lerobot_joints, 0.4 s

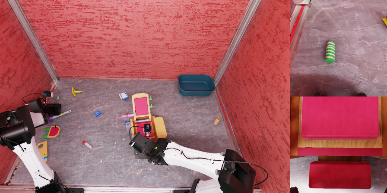R joints 60 80 49 -39 22 46, 202 -86 82, 49 8 -87, 17 -99 1, 87. L joints 27 123 62 25 20 13, 492 488 13, 83 4 -56, 6 -100 2, 36. Camera -117 -55 872, 63 -1 -78, 1 -100 2
{"right_j1.pos": 60.2, "right_j2.pos": 79.7, "right_j3.pos": 48.7, "right_j4.pos": -39.0, "right_j5.pos": 21.7, "right_j6.pos": 46.3, "right_grip.pos": 98, "left_j1.pos": 27.2, "left_j2.pos": 123.0, "left_j3.pos": 62.3, "left_j4.pos": 24.5, "left_j5.pos": 19.8, "left_j6.pos": 12.8, "left_grip.pos": 41}

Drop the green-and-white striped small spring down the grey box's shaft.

{"right_j1.pos": 60.2, "right_j2.pos": 79.7, "right_j3.pos": 48.7, "right_j4.pos": -39.0, "right_j5.pos": 21.7, "right_j6.pos": 46.3, "right_grip.pos": 100, "left_j1.pos": 27.7, "left_j2.pos": 122.4, "left_j3.pos": 63.9, "left_j4.pos": 26.6, "left_j5.pos": 19.7, "left_j6.pos": 12.4, "left_grip.pos": 40}
